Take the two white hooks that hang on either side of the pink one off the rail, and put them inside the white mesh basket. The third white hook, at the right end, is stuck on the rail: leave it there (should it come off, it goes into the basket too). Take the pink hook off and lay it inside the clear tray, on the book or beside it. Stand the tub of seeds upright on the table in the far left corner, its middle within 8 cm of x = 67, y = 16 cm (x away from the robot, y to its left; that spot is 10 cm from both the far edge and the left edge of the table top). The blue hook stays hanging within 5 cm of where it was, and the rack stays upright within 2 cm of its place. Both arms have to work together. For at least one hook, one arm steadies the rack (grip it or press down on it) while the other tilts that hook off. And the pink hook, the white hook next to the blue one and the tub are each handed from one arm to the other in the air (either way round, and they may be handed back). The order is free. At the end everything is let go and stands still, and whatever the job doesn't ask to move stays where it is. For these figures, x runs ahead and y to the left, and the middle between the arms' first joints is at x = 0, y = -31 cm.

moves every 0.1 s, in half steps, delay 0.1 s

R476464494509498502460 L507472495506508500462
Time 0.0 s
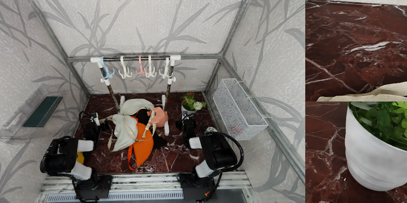C549 R558702379514539591598480493094 L399701378483536592598501518093

R448426488519496503460 L512444489511516497462
R428392484526496504460 L519418485517522496479
R428376484530500506478 L519406485520526496500
R438382485529506507488 L523416483515528498500
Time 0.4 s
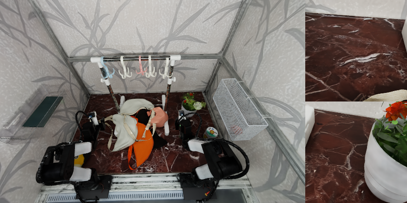C549 R548692377508531595598481498039 L400692377490529595599497512055

R440382489529508507500 L525428485513530498500
R439378490529508507500 L528430490513532498500
R440374492531508507500 L528424499515532498500
R447382495530508508500 L527424506517530499500
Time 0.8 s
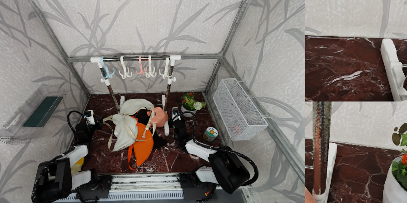C549 R535676375504517598599484499033 L403681375502522598600494499055

R455394497529508507500 L524426509517528499500
R459398498527508506500 L520432508517524499500
R456400501529508507500 L519434509517522499500
R452402502529506507500 L519432512518522501500
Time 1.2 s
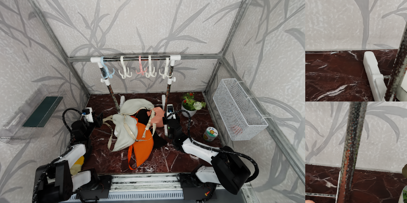C549 R525663374503505600599486498033 L406673376514516598599493487055

R452406502529506507500 L516430515520522499500
R450404501529504507500 L515430516521522500500
R449402502530504508500 L515434519521520498500
R446402503530502508500 L515434519521520498500
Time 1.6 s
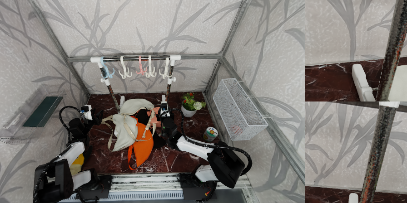C549 R515652375501494600599488498033 L409667378524509597597493477055

R446402503530502508500 L515432519521520498500
R446404500530502508500 L512428519523520499500
R446404500529502510500 L512428516523520499500
R445406498529502510500 L512430516523520499500
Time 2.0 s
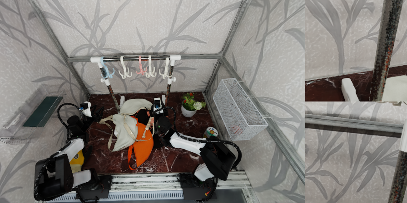C549 R505640376500481598600490498033 L411661381533502594594493467055

R445406498527500509500 L513432515521520498500
R446408497527500509500 L513434515521520498500
R446410497527500506500 L511434515521520498500
R443414497527500506500 L511434515521520498500
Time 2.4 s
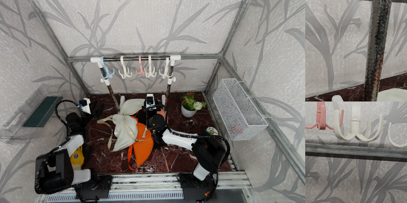C549 R495628377500469595600494498033 L413654383542495591591493458055

R445422498526498504500 L509436514520518499500
R459440495519498503500 L507446507517514499500
R464448495517498502500 L506452505516512501500
R467452495516498501500 L503458506514510499500
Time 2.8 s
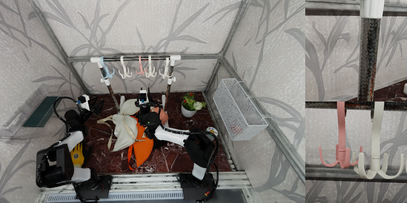C549 R488620378501459591600497498033 L415649386548489587587495451055

R464454497516498501500 L502462507511508499500
R466462496511496499500 L500464506511508499500
R469468496511496499500 L500466506510506501500
R474472496508496500500 L499468507510506501500
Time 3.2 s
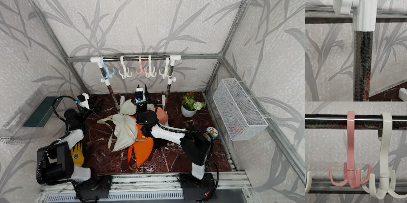C549 R484614377501453588600499498033 L416645386553485584584496446055

R474476498508496500500 L497470506508504500500
R474478498507498498500 L497472506508504500500
R473478497507498498500 L496474504508504500500
R474478496507496498500 L496474504507502501500
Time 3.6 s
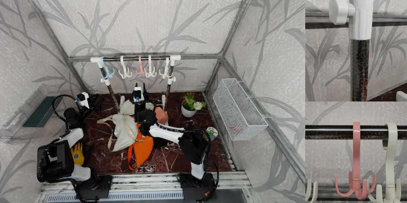C549 R482611378501451587600500499033 L417644387555483582583497444055

R479484497506496497500 L496476504507502501500
R484488497 L494478503507500501500
R486492498 L494480503
R487492499 L493484505
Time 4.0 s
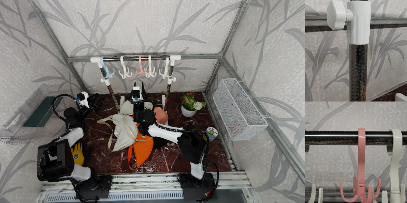C549 R480609377500449586600500499033 L417643387556482581582498443055

R487492499 L493484505
R487492499 L494486503
R489494498 L496492502
R491498498
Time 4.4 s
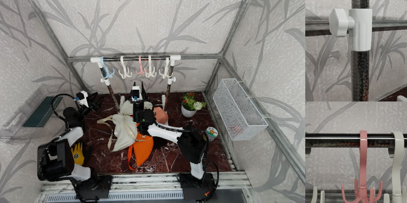C549 R480609377500449586600500500033 L417641388556481581582499443055

R494500500
hold
hold
hold
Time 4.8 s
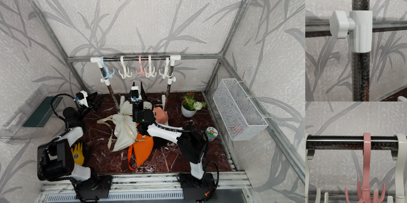C549 R479608377499448585600499501033 L417641388556480581582499443055

hold
R504478520 L513502515
R509454538 L526504531
R511442545 L533504538
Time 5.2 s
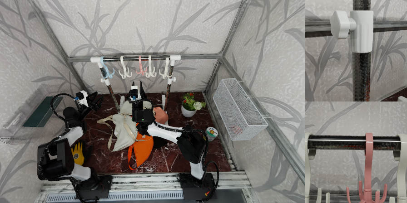C549 R478607378498448585600498501033 L417641388556480581582499443055

R515440554 L537506542
R509450559 L533508541
R501458558494498497500 L527508541499494501500
R498470555493498496500 L525510538497494500500
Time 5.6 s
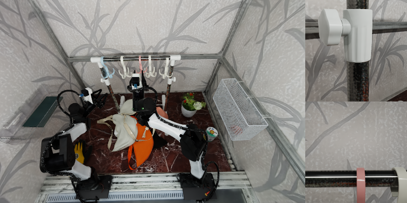C549 R481594385501446584600501500033 L422641394557479579581499441055

R498482550493496496500 L522508536497494500500
R499488545494496495500 L518506530497494500500
R499498534496498496500 L514508523497494503500
R499502531 L514506521497494503500
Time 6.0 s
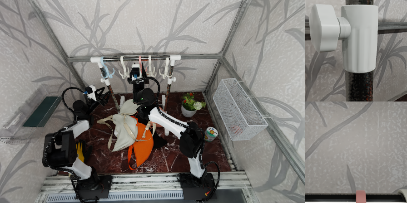C549 R481589391500447585600500500033 L425641399557479580581499442055

R499506528 L514506521
R501504528 L517506523
R507504522 L514510518
R508502518 L511510518
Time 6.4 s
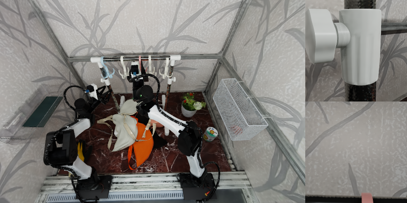C549 R480589395498448586600497501033 L427640401556479580582499443055

R508500518 L512508516
R508498521 L515506519
R510500522 L516506518
R509502517 L512508514
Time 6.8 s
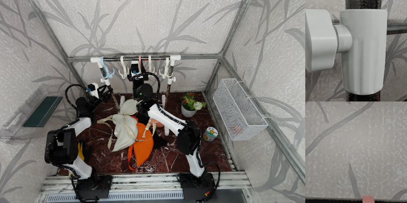C549 R480589397498448585600497501033 L428640403556479580582499443055

R509504511 L508510510
R507502507 L505510507
R509500505 L506510505
R509500505 L506510505
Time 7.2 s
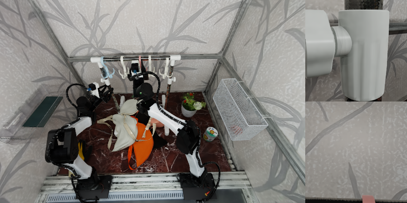C549 R480589398498448586600497501033 L429640404556480581582499443055

R509500505 L506508505
R509500505 L503506503
R507500504 L500504503
R506500503
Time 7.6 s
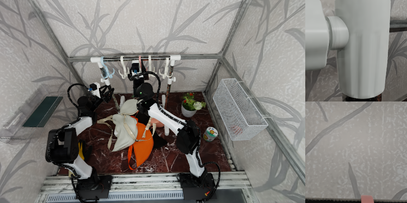C549 R480589398498448586600498501033 L429641405555481581583499444055

R504500504
R504500504
R504500504
R506500503
R504500501
R504500501
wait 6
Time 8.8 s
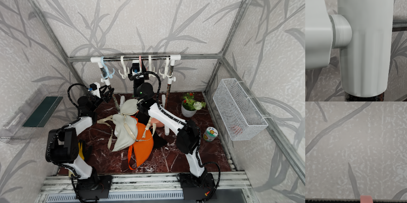C549 R480589399498448586600498501033 L429641405555481582583499444055

hold
hold
hold
R499500499500500500468 L501500499500502500460
R499500499500500500468 L501500499500502500460
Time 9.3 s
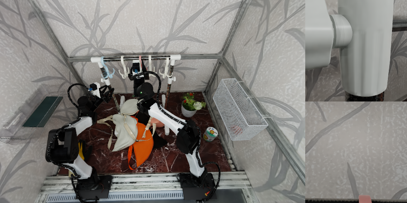C549 R481589399499448586600499501023 L429641405555481582583499444045

R499500499500500500488 L501498499500502500464
R496500496500498500492 L497498500501498499478
R496500496500498500492 L497498500501498499478
R497500497500498500492 L497498500501498499478
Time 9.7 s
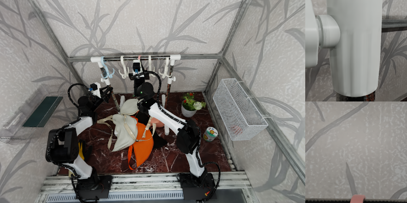C549 R481589399499448586600499500010 L430641405556481581582499443023

R496500499 L494500500
R497500497 L497500500
R497500497 L497500500
R497500497
R497500497
R496500499
R497500497
R497500497
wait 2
R498492493503500500492
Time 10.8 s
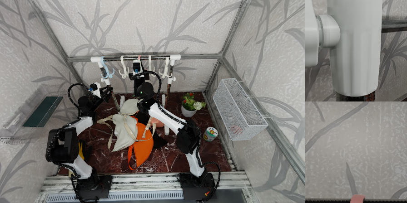C549 R481589399499448586600499501010 L430641405556481581582499443023

R499484489506500500492
R499478486508500500492
R502470483511500499492
R501464482513500501492
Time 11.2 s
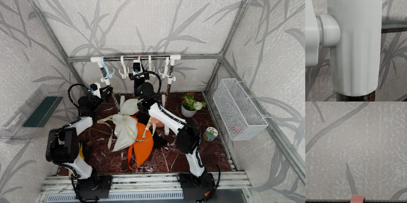C549 R481589399499448585600499501010 L430641405556480581582499443023

R501458482516500501492
R502454477516500501492
R500456476516500501492
R496466475514500499492
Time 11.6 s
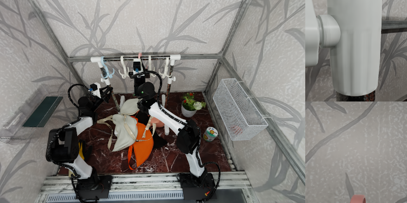C549 R482584397499444583600500501010 L430641405556480581582499443023

R496468469514500499492
R494474462511500499492
R495480461508500500492
R500486462506502500492
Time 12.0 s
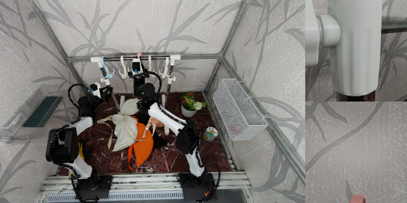C549 R481582394499440580600499501010 L430641405556480581582499443023

R507482463
R516470458507502504492
R523464456506502505492
R523466456506502505492
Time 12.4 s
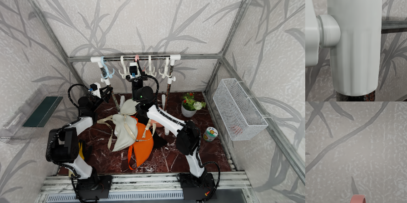C549 R478585392496441580600497502010 L430641405556480581582499443023

R522470464506504505492
R521470471506504505492
R519474476504504504492
R519474479503504506492
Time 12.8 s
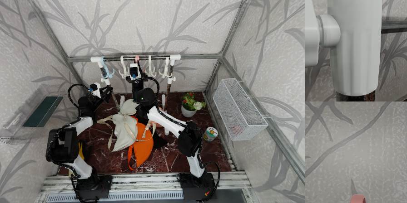C549 R479584389497440580600497502010 L430641405556480581582499443023

R517476481503504506492
R517474481503502506492
R516474482
R513478485
